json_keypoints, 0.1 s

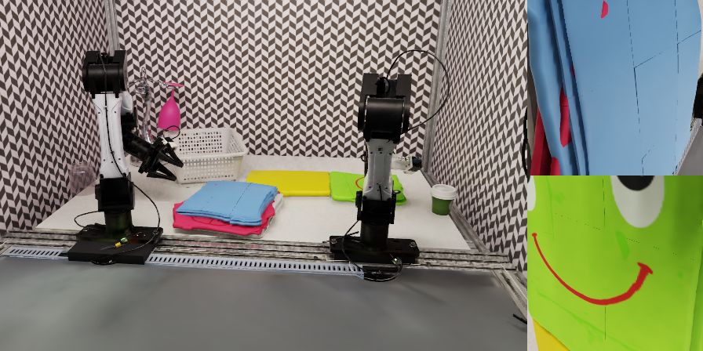R 286 -335 96, 69 -1 -72, -72 2 -69, 27. L 228 226 108, -2 -85 -52, -15 -51 85, 45. Camera -955 -148 541, 93 10 -34, 10 -99 0
{"right": {"points": [202.8, -333.6, 182.7, 302.8, -335.8, 112.4, 268.5, -335.0, 79.6]}, "left": {"points": [230.9, 328.6, 170.7, 222.9, 209.4, 136.0, 233.0, 242.7, 80.8]}}

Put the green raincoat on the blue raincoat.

{"right": {"points": [202.8, -333.6, 182.7, 302.9, -335.8, 112.5, 268.4, -335.0, 79.5]}, "left": {"points": [201.2, 347.7, 208.5, 207.2, 228.9, 165.7, 206.0, 278.0, 103.1]}}
